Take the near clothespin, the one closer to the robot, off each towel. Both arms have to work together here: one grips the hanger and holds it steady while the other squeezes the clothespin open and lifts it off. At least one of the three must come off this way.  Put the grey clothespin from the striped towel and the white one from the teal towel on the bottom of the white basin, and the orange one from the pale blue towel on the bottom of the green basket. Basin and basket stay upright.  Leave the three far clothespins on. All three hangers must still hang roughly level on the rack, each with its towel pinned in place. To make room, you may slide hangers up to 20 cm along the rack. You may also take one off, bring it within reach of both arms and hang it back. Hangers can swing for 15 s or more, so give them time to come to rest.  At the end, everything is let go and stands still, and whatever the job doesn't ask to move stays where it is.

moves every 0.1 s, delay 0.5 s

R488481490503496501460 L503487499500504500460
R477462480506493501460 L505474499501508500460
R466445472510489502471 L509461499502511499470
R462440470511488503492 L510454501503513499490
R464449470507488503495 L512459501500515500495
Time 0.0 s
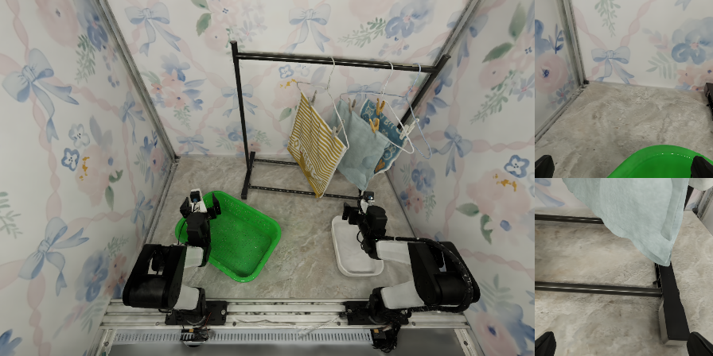C552 R595704373510540591599495491093 L432687373478510597597501522093

R465458471503488502500 L513466500498515500500
R467453478503488502500 L514468500497516500500
R469442485505488502500 L515466500497516500500
R473434495507489502500 L514464499498516500500
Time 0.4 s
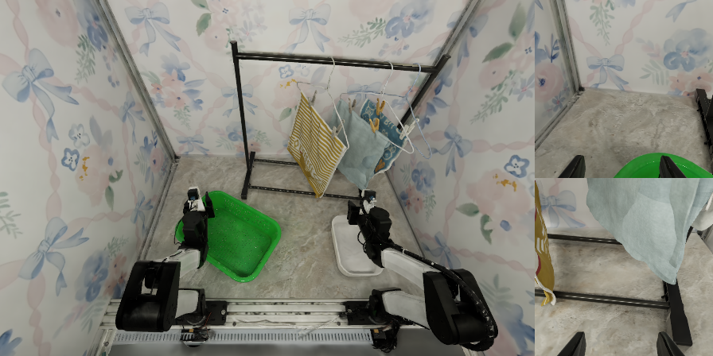C552 R586685367501527596600498500046 L433677372485506599599500515045

R474431501508488502500 L514462498499516500500
R477431509508487502500 L514461497499517500500
R478430515509486502500 L515460496500517500500
R479429519509486501500 L515458495500517500500
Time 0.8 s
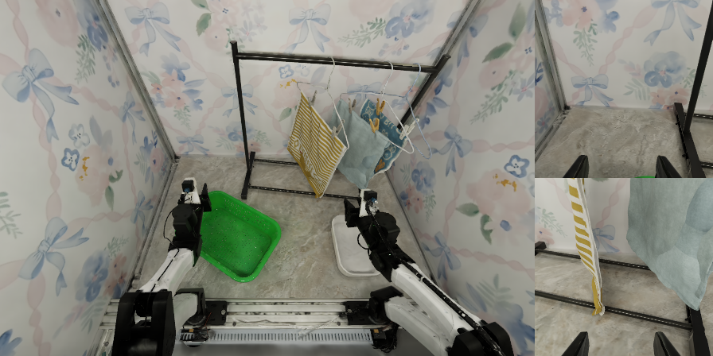C552 R575670360487519597599499514046 L435665372497506600600499503045

R481428520510486501500 L516457494501517500500
R487448512508489500500 L515456494501516500500
R491470503506493500500 L515456493501516500500
R495489497503496499500 L514460494501515500500
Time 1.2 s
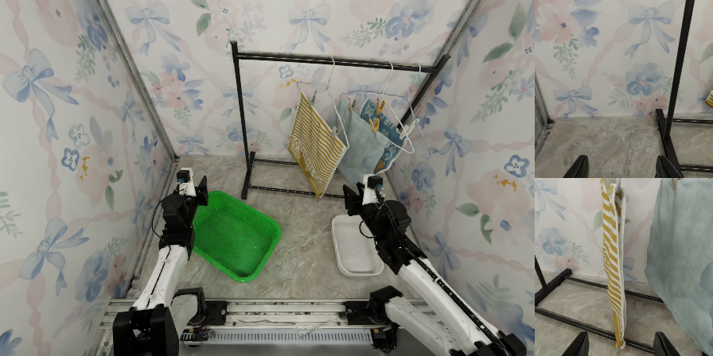C552 R568648363475510596597501525046 L438653373510506599599498490045

R497493497502497499500 L513467495500514500500
R499493498 L511476496499512499500
R499493498 L508486497498509499500
R500493498 L506486497499508499500
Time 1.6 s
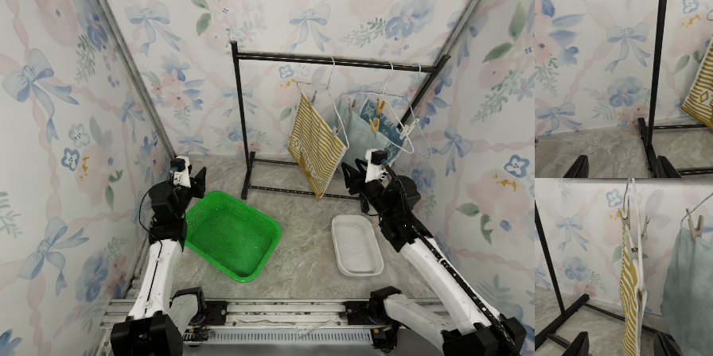C552 R564632369466502594594501534046 L441639372524503597597498476045

R501493499 L505485497500507499500
R501493499 L505482497501506500500
R501493499 L505482497501505500500
R501496499 L504483497501505500500
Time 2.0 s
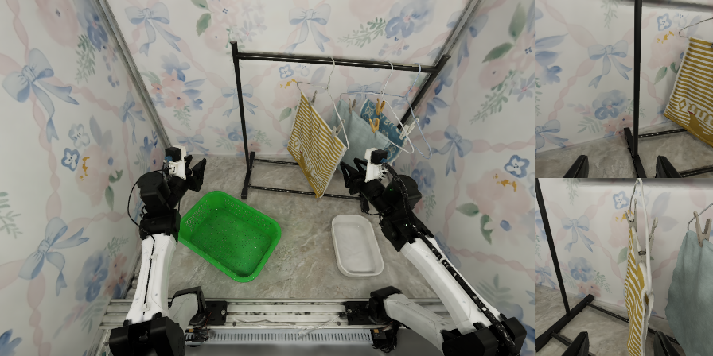C552 R563632368464503593593501536046 L444631371534503594594498466045

R501498499 L503484497501504500500
L502485498501504499500
L503486498501504499500
L502488498501503499500
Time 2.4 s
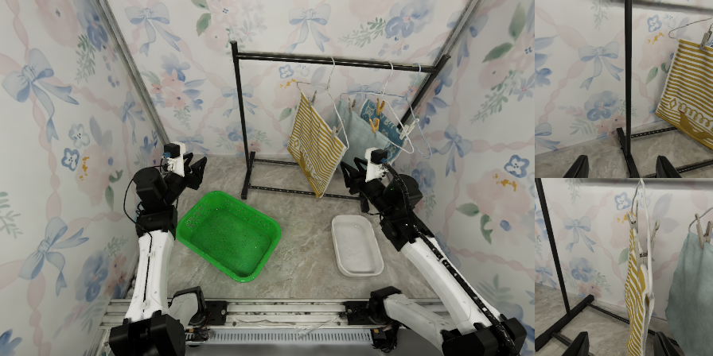C552 R563631368463502593593500537046 L445628371539503592592498461045

L501491498
L500492498
L500492498
L500492498
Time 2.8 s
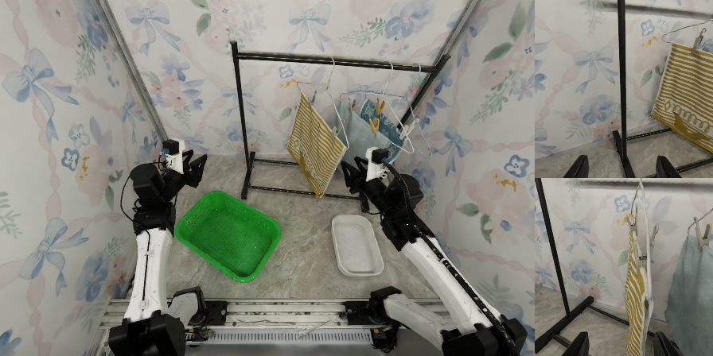C552 R563630368463501593593500537046 L445625371542503591591498458045

L500492498
L500495499
L500498500
hold
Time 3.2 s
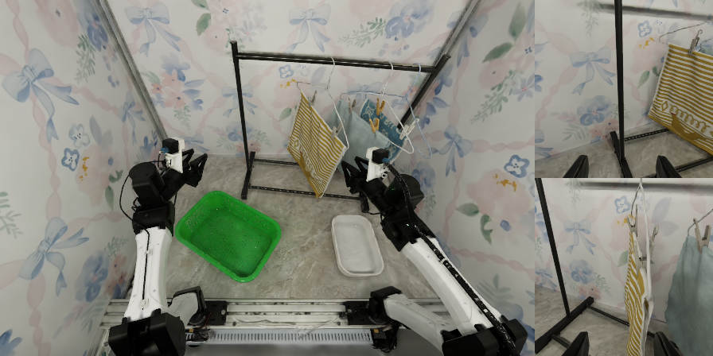C552 R563630368463501593593500537046 L446625371543503590590497457045

hold
hold
hold
hold
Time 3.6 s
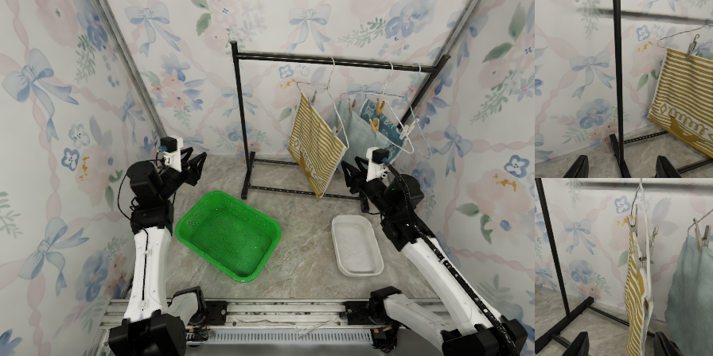C552 R563630368463501593593500537046 L446623370544502590590498457045

R503498508500501500491
R506496515501501500491
R507494521502501500495
R506492523503500500500
R502489521504499500500
R499486519506498500500
R495486516506498500500
R494488514505498500500
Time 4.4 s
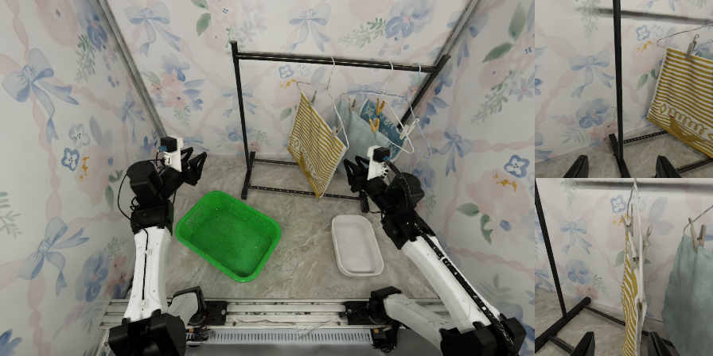C552 R566630371466502594594500534037 L446623370544502590590497456045

R494489510504499500500
R494490509504499500500
R494490509504499500500
R495492509504499500500
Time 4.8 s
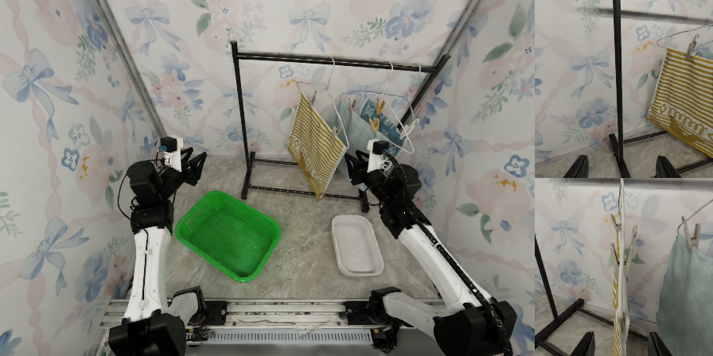C552 R567630378466502594594500534037 L446623370544502590590497456045

R495493510504499500500
R494493510503499500500
R494492509503499500500
R494491508504499500500
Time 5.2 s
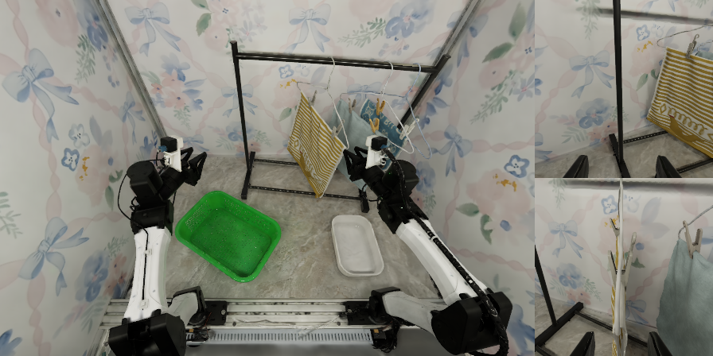C552 R566629380466501594594499534037 L446623370544502590590497456045

R495493505504499500500
R495494504503499500500
R495494504
R495494503
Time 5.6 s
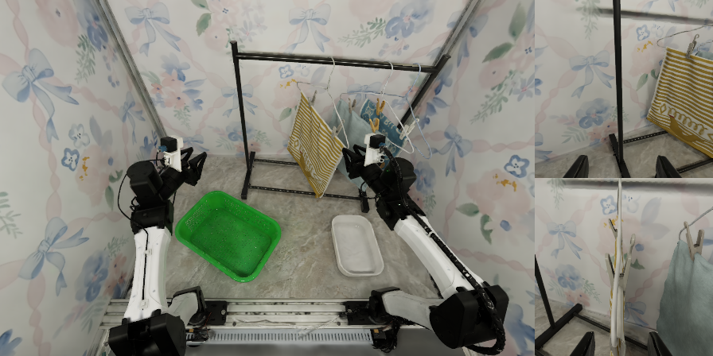C552 R566629383466501594594499534037 L446623370544502590590497456045

R495495503
R495495502
R496496501502499500464
R497497500501500500464
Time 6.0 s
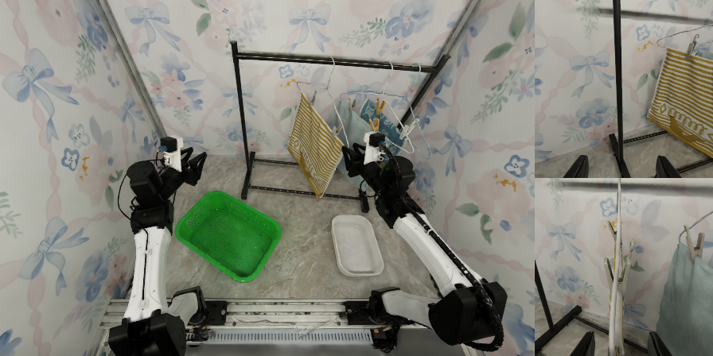C552 R566629383466500594594499534037 L446623370544502590590497456045

R499498500501500500485
hold
hold
hold
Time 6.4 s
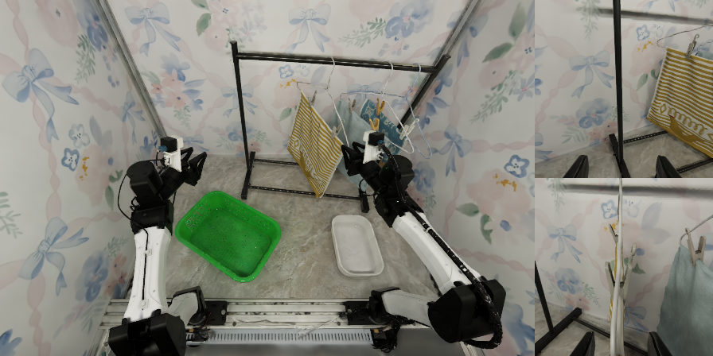C552 R565628384465499594594499535016 L446623370544502590590497456045

hold
hold
hold
hold
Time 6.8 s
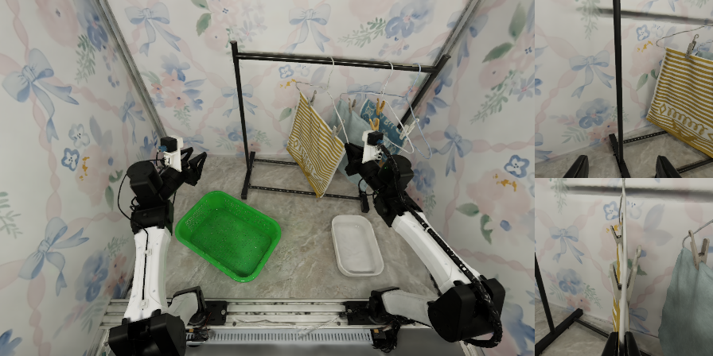C552 R564628384465499594594498535004 L446623370544502590590497456045

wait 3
R497496499500501500498
R495493499500503500498
R487491498500506500498
R483490497501509500498
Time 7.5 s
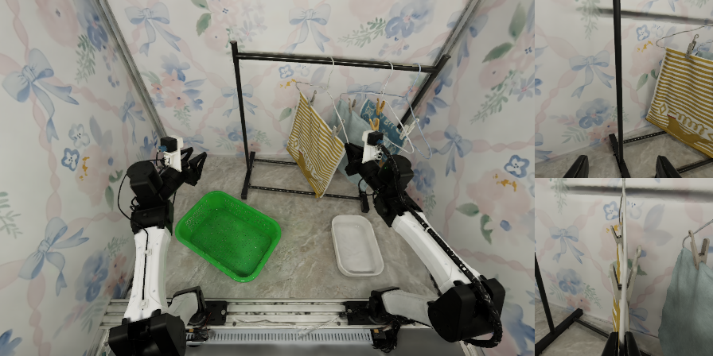C552 R564628384465499594594498535004 L446623370544502590590497456045

R477492497501513500498
R476495498501517500498
R474496500500521500498
R475496501501524499498
R488495501501520500498
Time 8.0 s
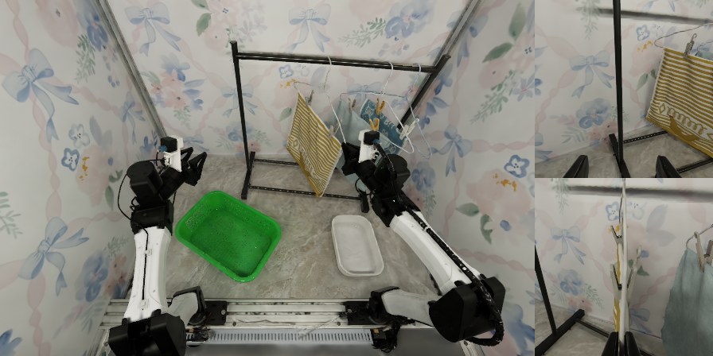C552 R559626383466499594594498534004 L446623370544502590590497456045

R489494502502521500498
R486494502502522500498
R486494502502519500498
R483494504502520501498
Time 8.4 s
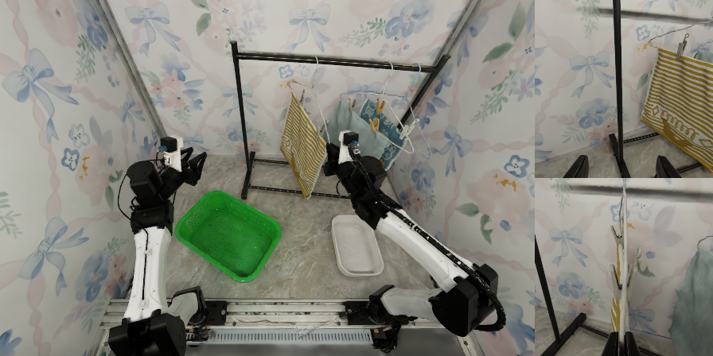C552 R544626382477500597597497523004 L446623370544502590590497456045

R480494506502520501498
R485494507502519501498
R486495509502520501498
R487496511502521501498
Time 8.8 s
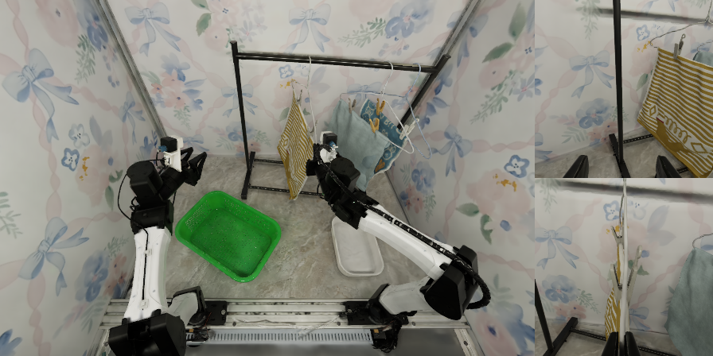C552 R534626381492500600600495508004 L446623370544502590590497456045

R492496512502518501498
R496497513502518502498
R501497513501517501498
R500497514501517501498
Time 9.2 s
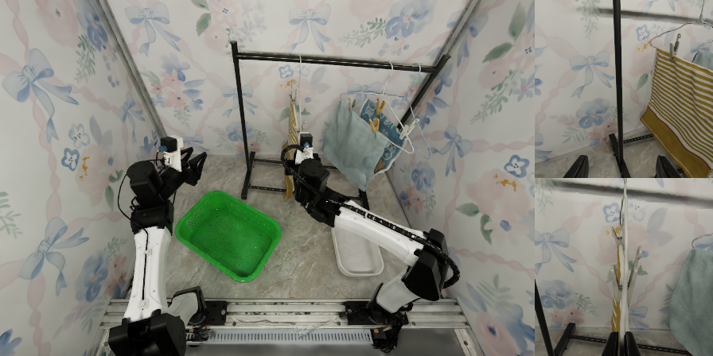C552 R523626381505499600600494495004 L446623370544502590590497456045

R507499513501514500498
R511501513500513500498
R513501513500513500498
R512500513500513500498
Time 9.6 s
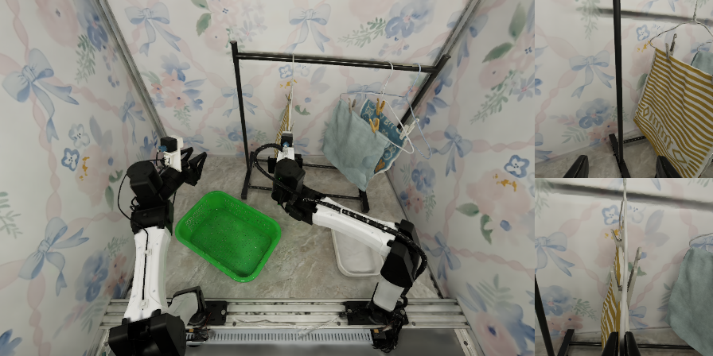C552 R513625381516497599599495484004 L446623370544502590590497456045

R513503514499513500498
R514504513499512499498
R515505513499512499498
R512508512498510498498
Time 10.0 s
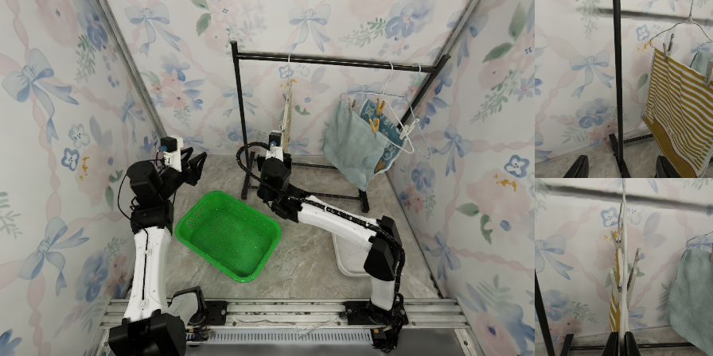C552 R508625382522496597597495478004 L446623370544502590590497456045

R507508511498507498498
R504507508498504497498
R505506506498503497498
R505505506498502497498
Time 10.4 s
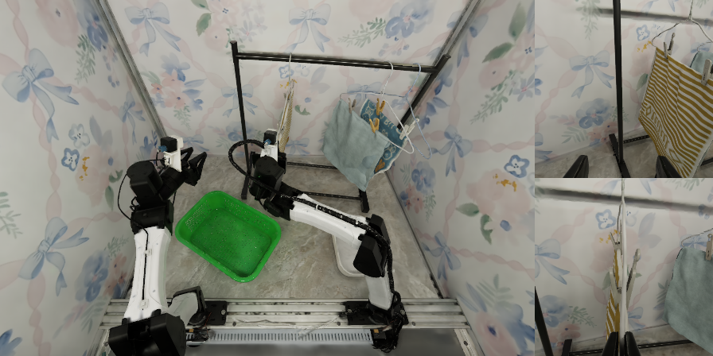C552 R507625383530496595595497470004 L446623370544502590590497456045

R504505506498502497498
R503505506498501497498
R502505505498501497498
R501505504498500497540
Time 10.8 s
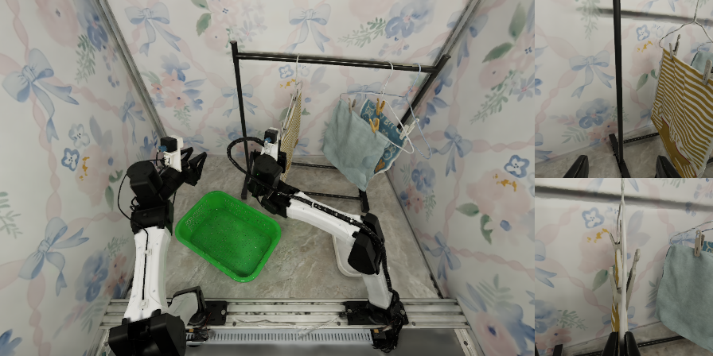C552 R508626384535496594594498465004 L446623370544502590590497456045

R500505503499500497540
R500505503499500497529
R497505501499499497500
R496506500
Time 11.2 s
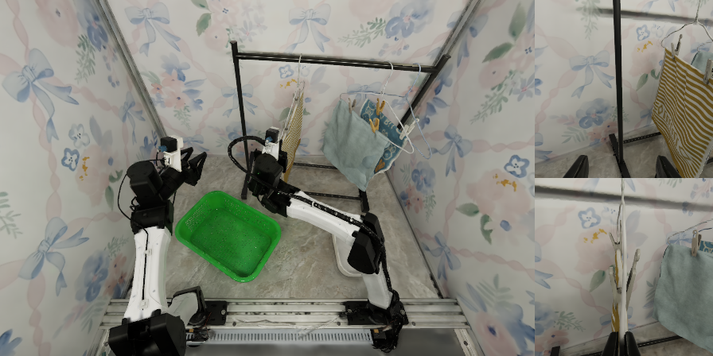C552 R509626385536496593593498464004 L446623370544502590590497456045

R496506500
R497506500
R497505500
R498503500
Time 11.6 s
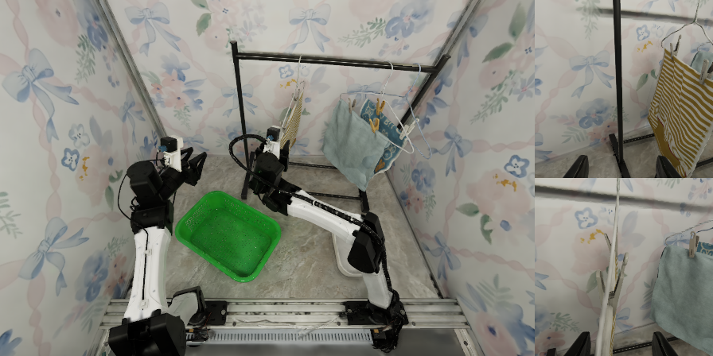C552 R510625386537496593593496463045 L446623370544502590590497456045

hold
hold
hold
hold
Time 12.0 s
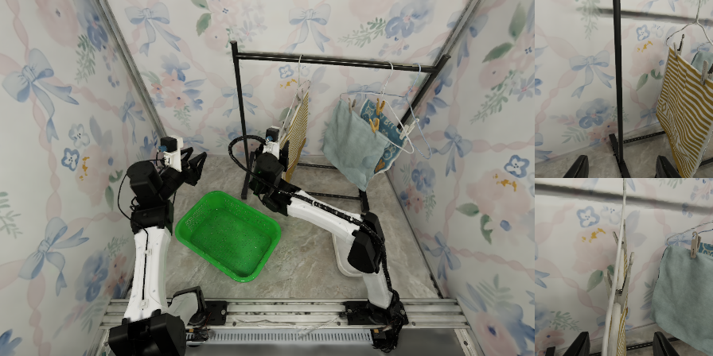C552 R510626386536496593593495464045 L446623370544502590590497456045

hold
R495501486500498500500
R489502472500496500500
R490499471500496500500
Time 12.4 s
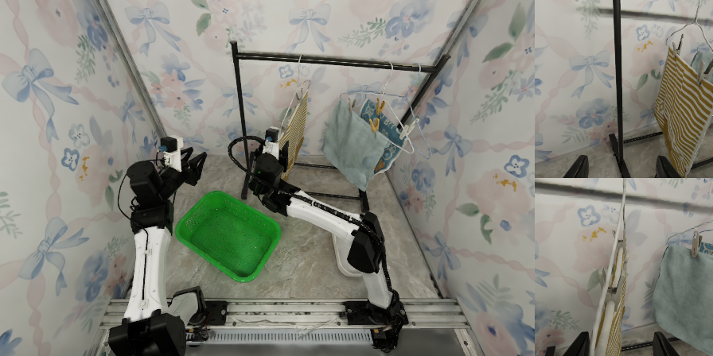C552 R510627386536496593593495464045 L446623370544502590590497456045

R501486463502490503493
R518473461505485506493
R532467467506483508500 L515502501500499500500
R533462475507481511500 L529504502501498500500
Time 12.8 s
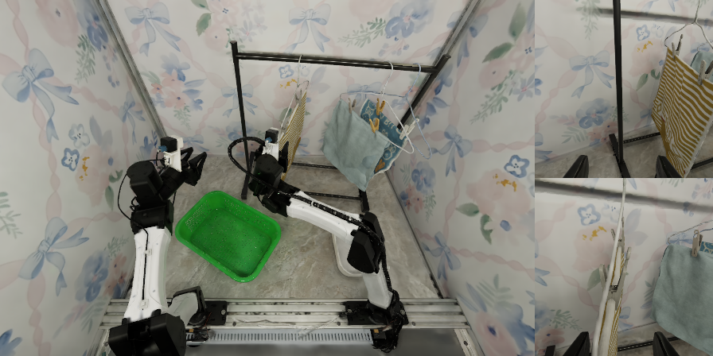C552 R508631385535496594593492465045 L446623370544502590590497456045

R526466484507482512500 L537506503501497499500
R521478490505481509500 L535508503501494499500
R520484496504481506500 L531509504501491499500
R519486497503482505500 L529508504501490499500
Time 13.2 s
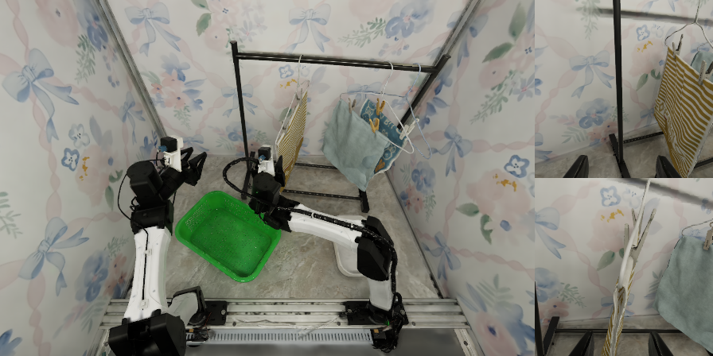C552 R509635375523498597596483477038 L446623370543502590590497457045

R517483500503481505500 L528508505501490498500
R514482502503480505500 L528508506501489498500
R511485504503480504500 L527510508501490498500
R506488509502480503500 L529511509500491499500
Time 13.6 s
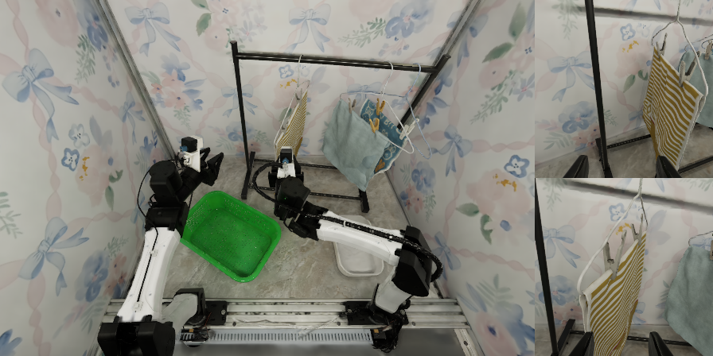C552 R516631372505495600599490495038 L462624371546502589589497454045

R501489513502480503500 L528510508499491499500
R499488514502480503500 L528507506500492499500
R498488507502484503500 L516501505501493499500
R495488506501486503500 L511494504503494498500
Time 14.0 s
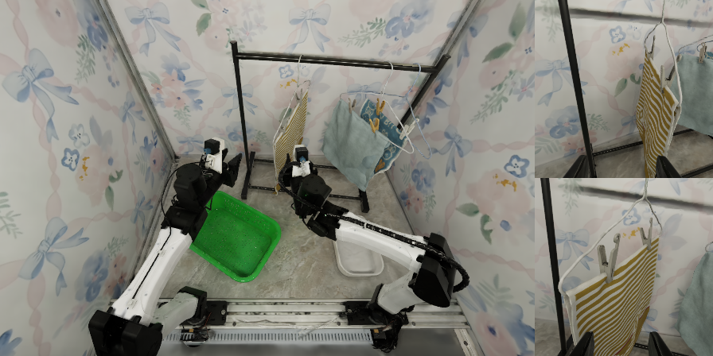C552 R522629374489494599599491510038 L476624371543500590590498457045

R494488505501488503500 L510489502503495498500
R496488507501489503500 L513489501503496498500
R499487509501491504500 L514493501502498499500
R499485507502493504500 L510496502502498499500
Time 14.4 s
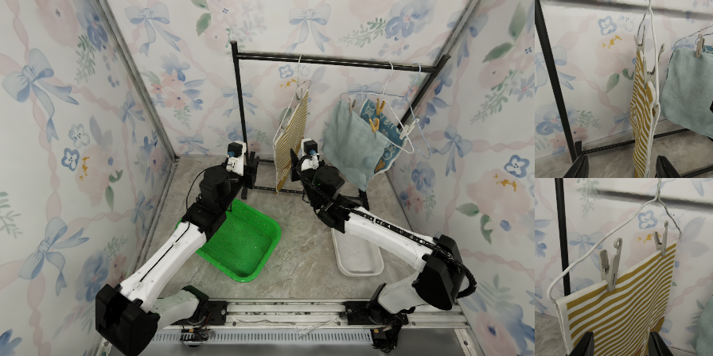C552 R524629381472493596596491527038 L488630372540503592592498461045

R498483504502493504500 L507497502
R499482503502494504500 L508496501
R500481504502495505500 L508495500
R501481505502496505500 L509494500
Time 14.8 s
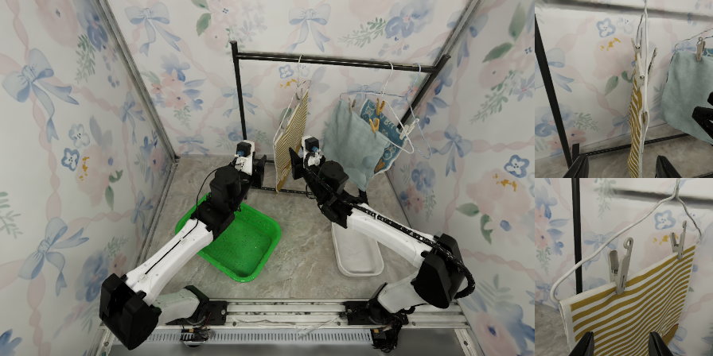C552 R522630384463494593593491536038 L493628372538501593593497462045

R501483504502497504500 L507495500
R502483502502498504500 L505496501
R502483500502499504500 L502496501
R503481499502499504500 L501496501
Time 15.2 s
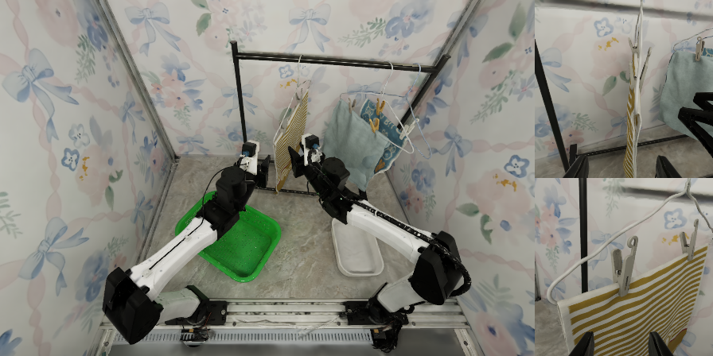C552 R522630386458494591591491541038 L495628373537501593593497463045

R503481499502500504500 L501496500
R504482499502500504500 L501497500
R504484499502501504500 L501497500
R503491499 L501498500
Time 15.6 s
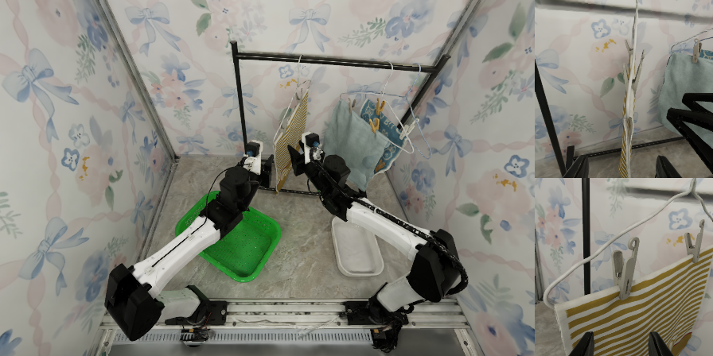C552 R521631387456494589589491544038 L497628373537501593593497463045

R503494499
R503496499
R502496499
R502496499
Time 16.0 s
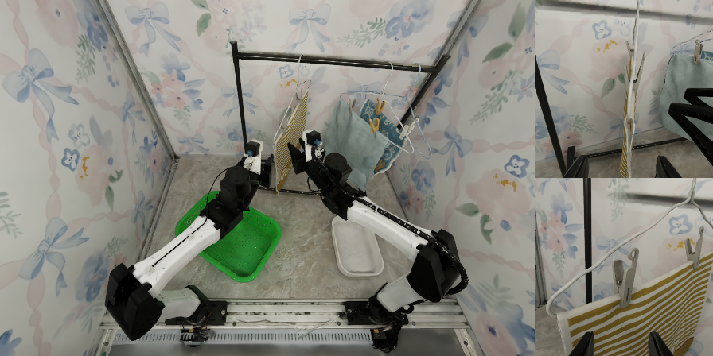C552 R521627387455492589589493544038 L497627373536500593593497464045

R502496499
R501497499
R501497499
R501497499
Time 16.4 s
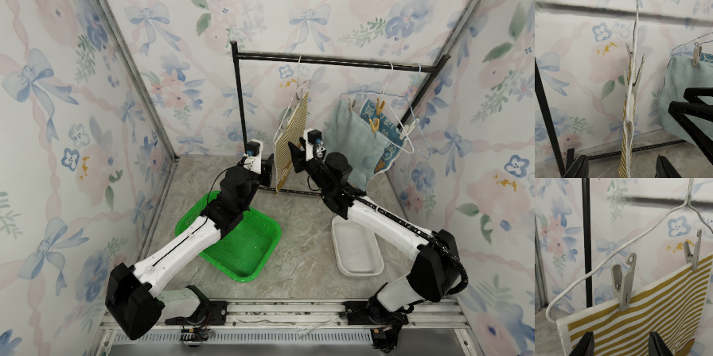C552 R521627387455492589589494544038 L497627373536499593593497464045

R501497499
R501497499
R501497499
R501498499
R501498499
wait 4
R497500504 L503500507500501500500
R495499508500502500500 L507500514500503500500
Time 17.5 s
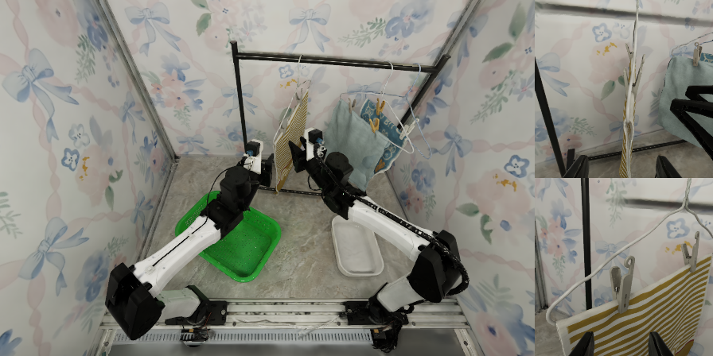C552 R522626387456491589590494544038 L497627373536499593593497464045

R493499511 L509499520501504500500
R490505515499503499500 L509497521502506499500
R488515518497503498500 L507494519502506499500
R487520519496503497500 L508491517503507499500
R487518516496502497500 L509490515503506499500
R487515514497502497500 L508491515503505499500
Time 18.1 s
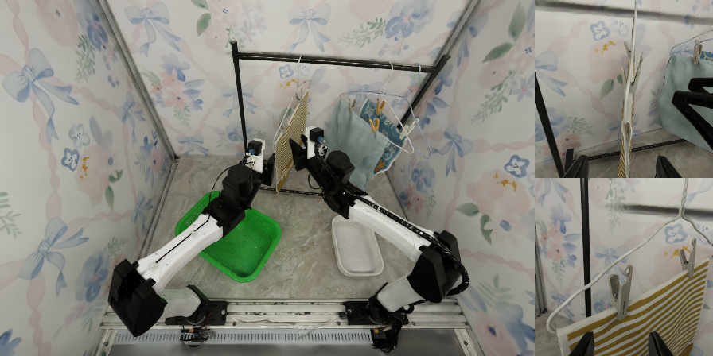C552 R522621387457487589590495543038 L499628376537501593593498463045

R488515510497501497500 L505494510502503499500
R487517510496501497500 L504494509
R486519509496501497500 L503494509
R485519509496500497500 L502493509
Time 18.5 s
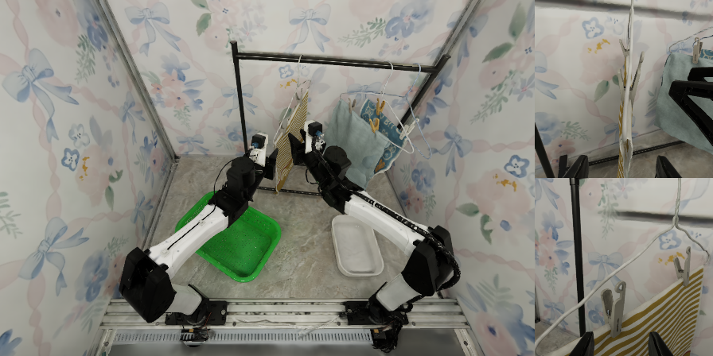C552 R521621392461487591592495539038 L502628382541500591591498459045

R485519509496500497500 L502495509
R486519509496500497500 L501496509
R486519508496500497500 L501495509
R486519507496499496500 L500495508
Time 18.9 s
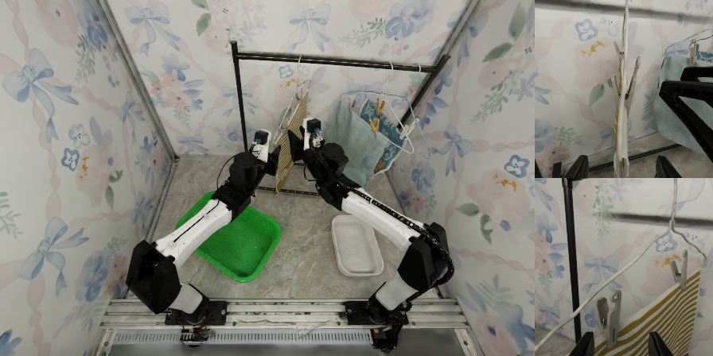C552 R521620394463486592593496537038 L504628385543500590590498457045

R486520507496499496500 L500495508
R486520506496499496500 L499495506
R487520506496499496500 L499495504
R487521505496499496500 L498497503
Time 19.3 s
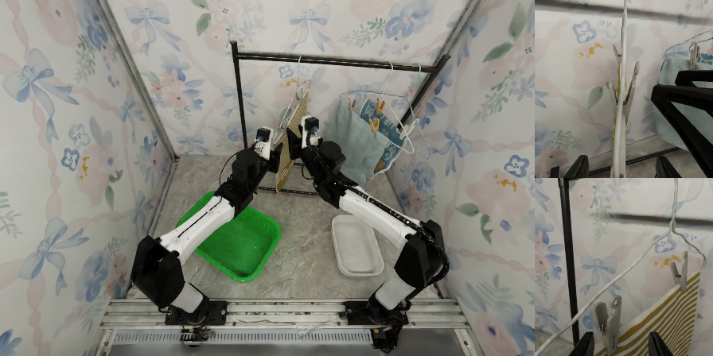C552 R520619395464486592593496535038 L505628388543499590590498457045

R487521505496499496500 L498497502
R487521504496499497500 L498497502
R487520504496498497500 L498497502
R489518504497498497500 L498497502501501499460
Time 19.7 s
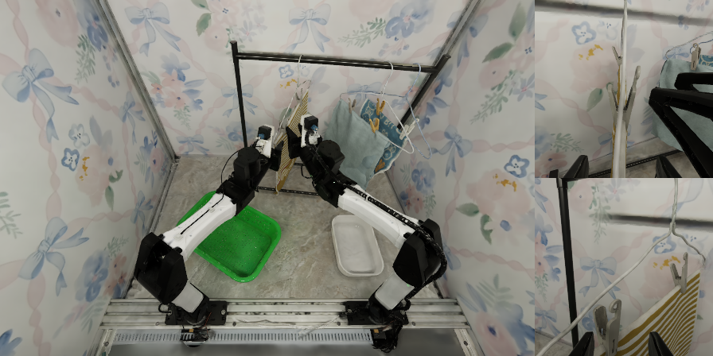C552 R520619396465486593594496535038 L506627389543499590590498457045

R494512503498499498500 L499497502501500500460
R497505501 L500498501500500500476
hold
hold
hold
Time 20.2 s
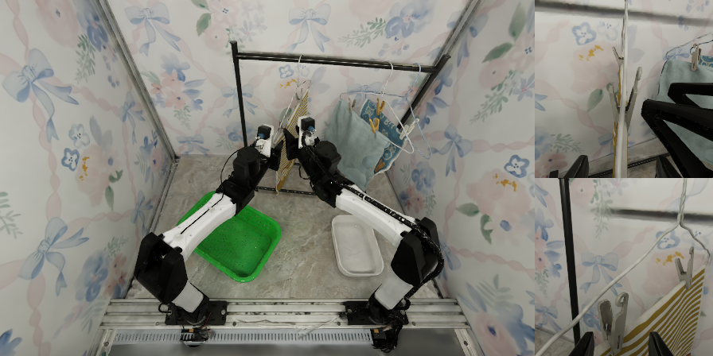C552 R517623397464489593593496536038 L505627390543499590590498457025

hold
hold
hold
hold
